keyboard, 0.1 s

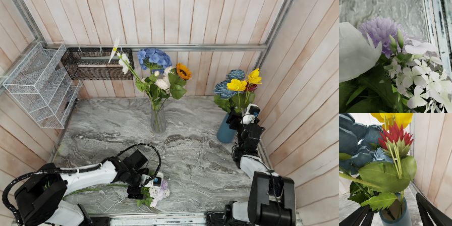R 335 649 538, 14 1 99, 98 16 -14, 80. L -106 865 258, 40 91 -8, -14 -3 -99, 85. Camera 901, 0 77 63, 100 0 0

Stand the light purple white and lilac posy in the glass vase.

R> a2 f1 s14 L> x1
